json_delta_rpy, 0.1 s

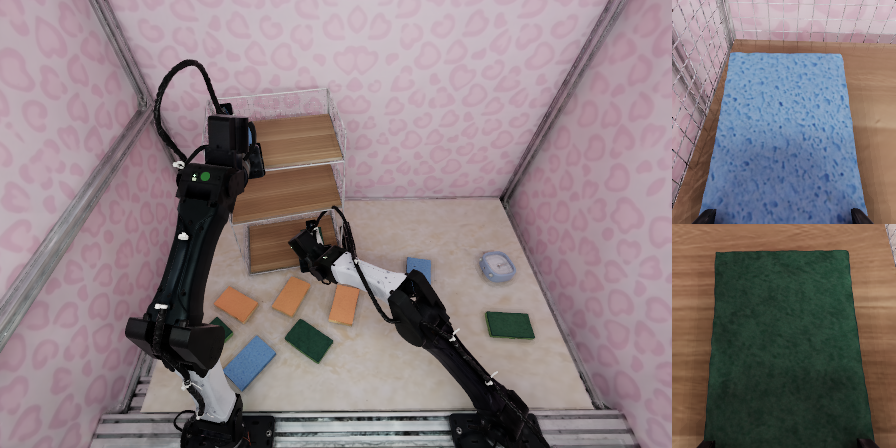R 481 125 35, 69 12 -71, 18 -98 1, 57. L 476 274 426, 86 20 -47, 22 -98 -1, 60. Camera -113 57 894, 64 0 -77, -1 -100 -1

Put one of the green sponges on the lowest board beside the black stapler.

{"right": {"position": {"x": 3.5, "y": 0.8, "z": -3.0}, "rotation": {"roll": 0.2, "pitch": -0.2, "yaw": 0.0}, "grip": 0.18}, "left": {"position": {"x": -0.4, "y": 0.0, "z": 0.0}, "grip": 0.21}}
